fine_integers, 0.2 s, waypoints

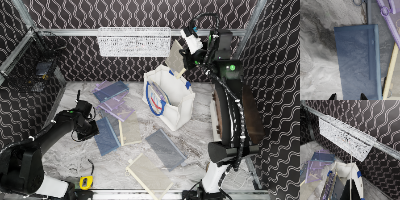R 451 -186 480, 81 49 -32, 56 -80 19, 2. L 287 236 83, 20 -11 -97, 40 -90 18, 40. Camera -129 -55 885, 63 0 -78, 0 -100 0
45075,-18577,47972,-22372,-8739,-16955,222,28666,23645,8329,29127,6339,2649,3979

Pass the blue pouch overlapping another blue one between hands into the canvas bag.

45182,-18555,47490,-22488,-8660,-16729,0,27798,24606,7772,29333,7169,1030,3982
